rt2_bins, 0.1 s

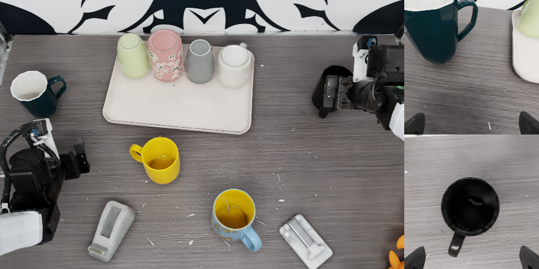R 472 -319 136, 62 -3 -79, -3 -100 1, 94. L 373 335 67, 87 8 -49, 12 -99 5, 94. Camera 1 19 860, 45 -1 -89, -1 -100 0

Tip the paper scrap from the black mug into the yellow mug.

0 128 128 128 128 128 128 0 128 128 128 128 128 128 0
